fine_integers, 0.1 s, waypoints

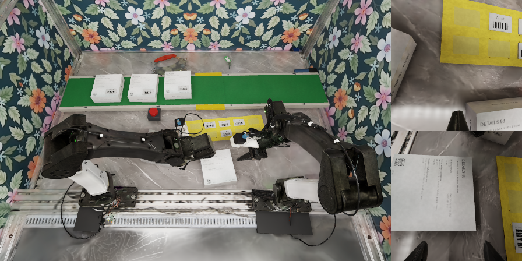R 159 -158 74, -7 70 -71, 98 16 6, 54. L 162 17 71, 49 -14 -86, 16 -96 24, 0. Camera -180 -17 838, 48 2 -88, 3 -100 -1
15910,-15754,7417,-15851,-19210,-7192,5367,16162,1656,7076,28344,3173,7299,0

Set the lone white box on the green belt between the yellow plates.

15012,-16090,7162,-15832,-19183,-7184,5516,15210,1376,6914,28317,3251,7277,0
